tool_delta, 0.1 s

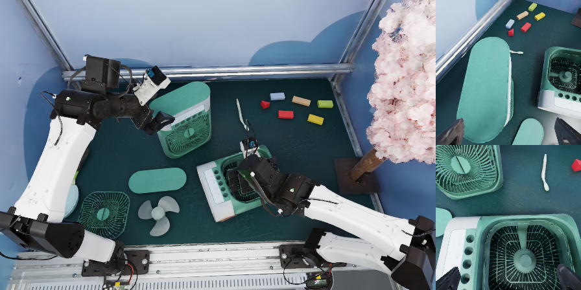R 84 725 341, -27 69 67, 94 5 33, 95. L -155 567 450, 58 66 48, 58 9 -81, 94. Camera 894, 0 86 50, 100 0 0

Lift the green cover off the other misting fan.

R500500500500500500501 L514458543498500498501
